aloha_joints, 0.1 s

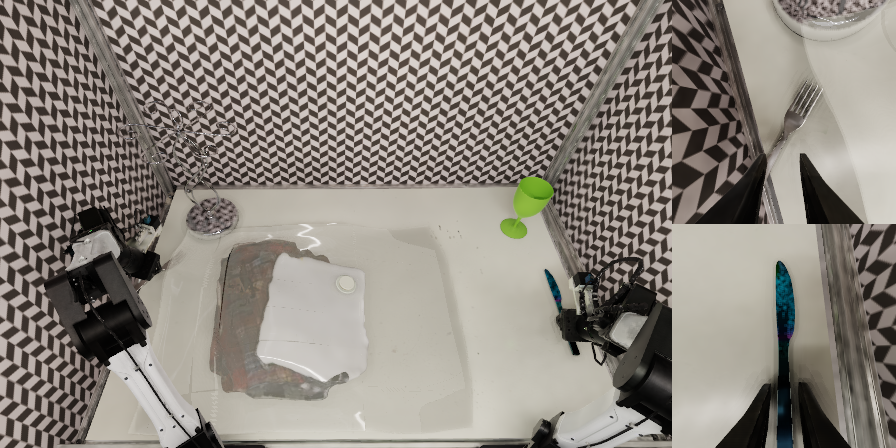R joints -39 93 37 -5 -18 -31, 294 -474 14, 54 -5 -84, -5 -100 2, 30. L joints 33 122 92 -40 14 47, 425 535 49, 40 -3 -91, -26 -96 -8, 33. Camera -109 67 878, 63 0 -78, 0 -100 0
[0.582, 2.131, 1.600, -0.691, 0.251, 0.822, 0.34, -0.673, 1.631, 0.654, -0.090, -0.316, -0.545, 0.31]

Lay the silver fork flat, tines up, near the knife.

[0.580, 2.177, 1.558, -0.581, 0.237, 0.826, 0.35, -0.668, 1.556, 0.704, -0.211, -0.314, -0.550, 0.32]
